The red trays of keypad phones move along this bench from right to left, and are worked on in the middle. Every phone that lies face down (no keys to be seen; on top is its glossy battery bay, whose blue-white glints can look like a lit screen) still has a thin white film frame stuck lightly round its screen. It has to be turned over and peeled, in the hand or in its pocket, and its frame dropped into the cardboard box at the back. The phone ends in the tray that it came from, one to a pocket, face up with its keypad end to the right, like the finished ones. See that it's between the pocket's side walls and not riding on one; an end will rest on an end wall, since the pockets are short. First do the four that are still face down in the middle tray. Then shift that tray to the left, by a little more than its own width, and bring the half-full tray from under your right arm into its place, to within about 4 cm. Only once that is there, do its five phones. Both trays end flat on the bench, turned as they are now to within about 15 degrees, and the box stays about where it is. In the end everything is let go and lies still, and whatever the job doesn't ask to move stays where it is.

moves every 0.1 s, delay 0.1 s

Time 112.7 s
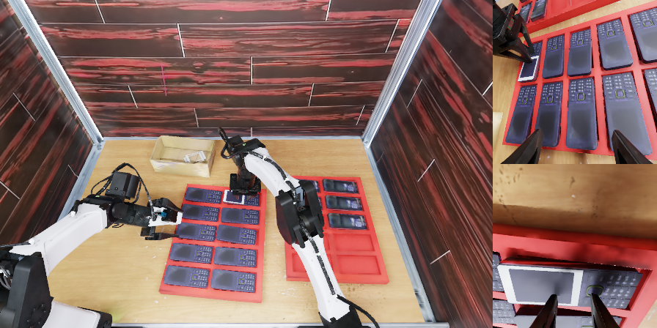C551 R494711380489599500599511498030 L448691345574566514491531405065

R501494504502506501500
R501492504502504501500
R500491504503502501500
R501491504503502501500
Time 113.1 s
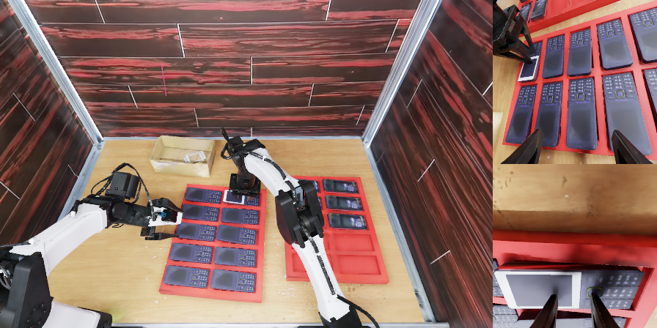C551 R494712380489599500599511492030 L448691345574566514491531405065

R501492504503501501500
R501491503
R501491503
R500491502
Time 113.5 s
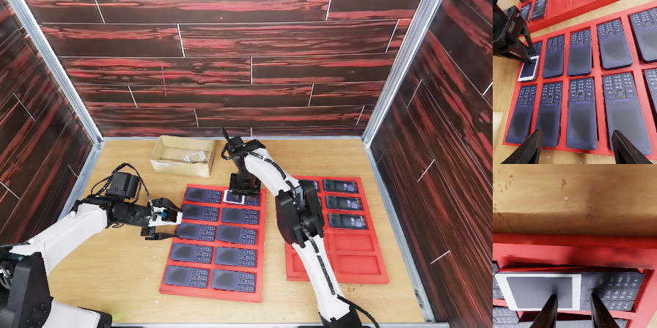C551 R494711380489599501599511491030 L448691345574566514491531405065

R500494501
R500498501
hold
R500502500
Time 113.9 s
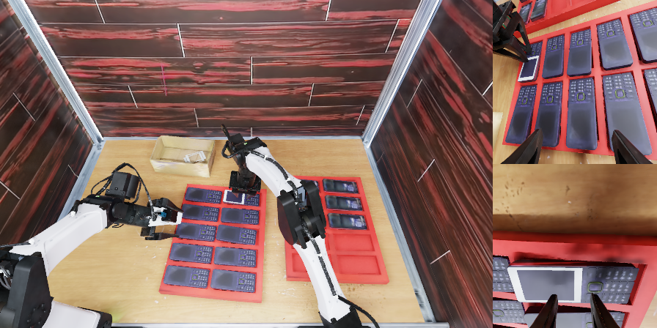C551 R494709381488599503599512491030 L448691345574566514491531405065

R500502500
R500502500
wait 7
R501502500
R501502500
R501504500499501499500
R502507500
R502511500497501499500
R501515500497500498500
R501516499496500498500
R501517498496500498500
R501514498497500498500
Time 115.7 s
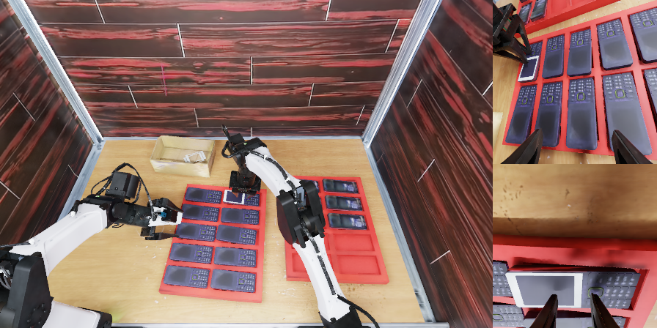C551 R494710381488599503599512491030 L448691345574566514491531405065

R501510497
R501509498
R501509498
R501509498
R501508498
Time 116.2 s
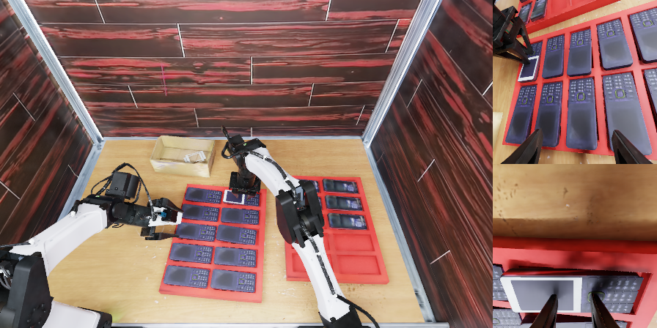C551 R494712381488599502599512491030 L448691345574566514491531405065

R501506498498500499470
R501503498499500499470
R501503498499500500489
R499503499499500501495
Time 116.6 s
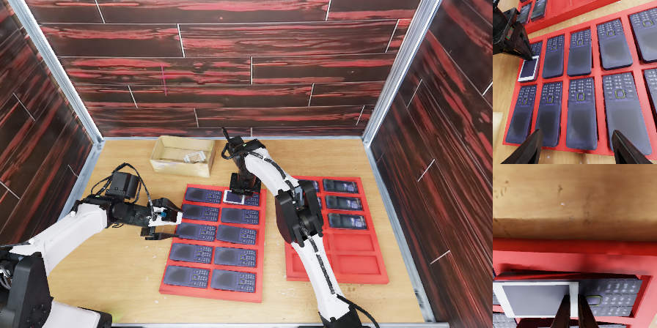C551 R495713381490599501599510491006 L448691345574566514491531405065

R499503499499500501495
R499502499499500500495
R500502499
R500502499
R499498499500500501495
R498494498501500501495
R497485498503499502494
R495477496504499503494
R495471496505499503494
R494464496506499504494
R495458497508499504494
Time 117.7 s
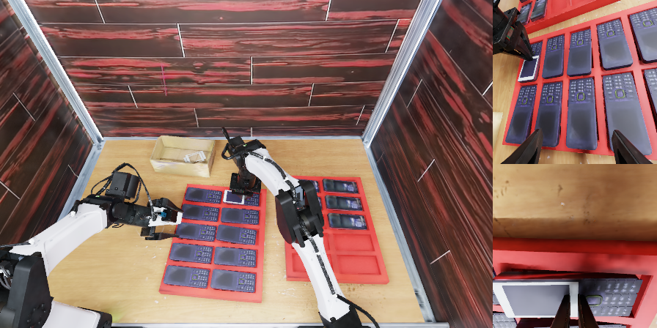C551 R495713381490599501599511491006 L448691345574566514491531405065

R495451498509499505494
R495436499512499507494
R495425500515499508494
R493415503522496511494
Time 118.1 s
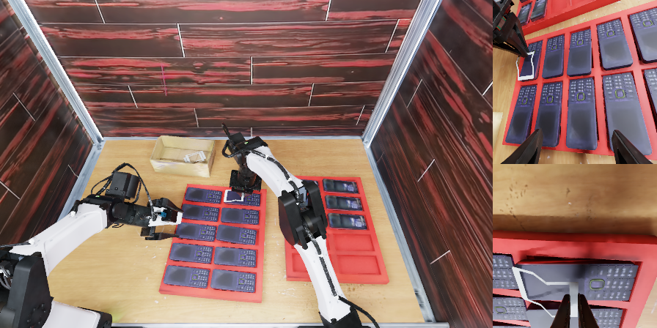C551 R494706381487599505599514492006 L448691345574566514491531405065

R491409506528493512494
R479413521540486514494
R466419539552480515494
R453436557560476513494
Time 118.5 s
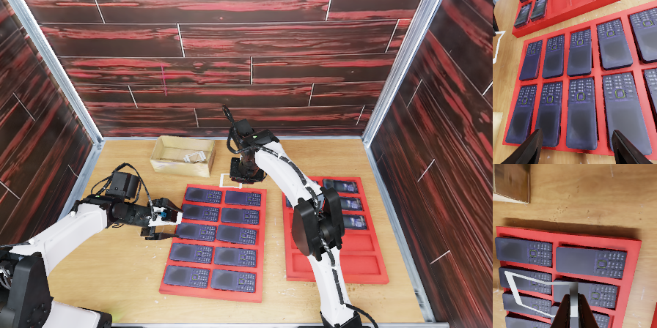C551 R492686382476593526597525502006 L448691345574566514491531405065

R444446572565476511494
R438451582568478508494
R437450585570481507494
R437454585565487508494
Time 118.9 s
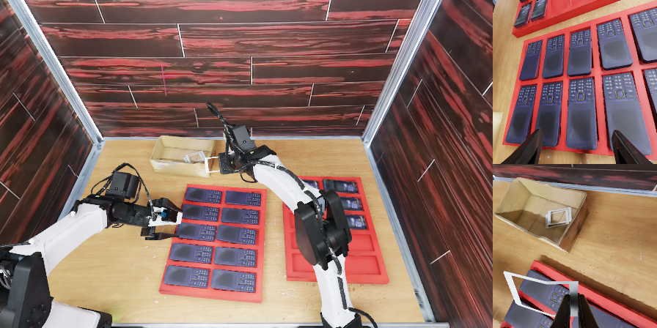C551 R478682399458569559590523537006 L448691345574566514491531405065

R440458580559491508494
R446452570549495510494
R452441561542498513494
R467441539531499512494
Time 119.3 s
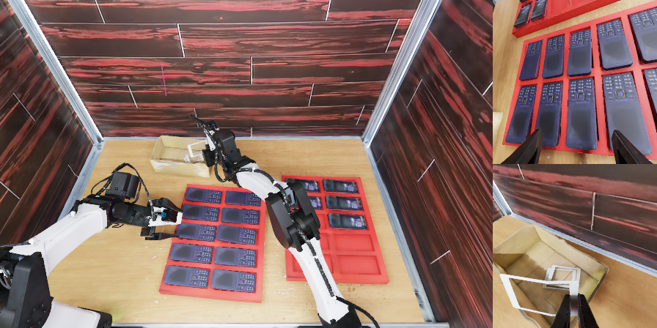C551 R461688424449537577584506553006 L448691345574566514491531405065

R479452522522500509494
R490477507512500504494
R494495503507500502494
R495502500505500501494
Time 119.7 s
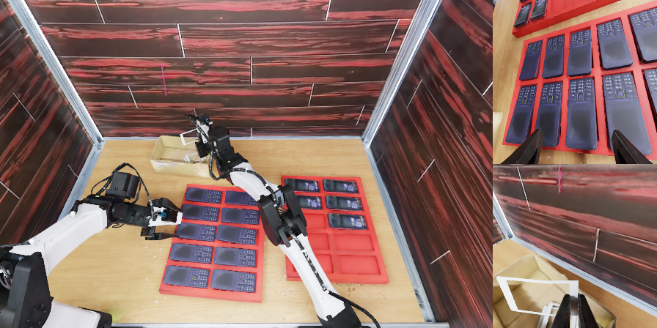C551 R455684432446523581584502555006 L448691345574566514491531405065

R495503500504500500494
R496495499504500501494
R496488499505500502494
R496482499506500502494
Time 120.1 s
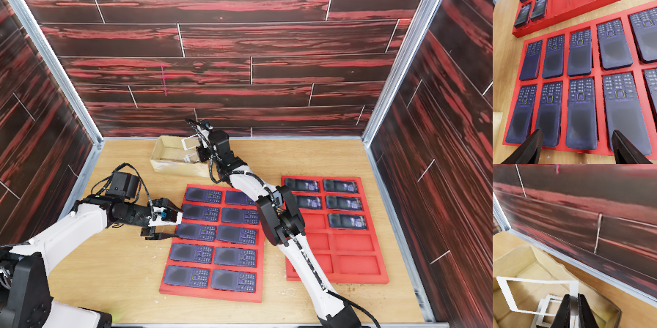C551 R455691432446525581584502555006 L448691345574566514491531405065

R496480499506500502494
R496480499506500502494
R496479499506500503494
R496481500506501502494
R497483500505501502494
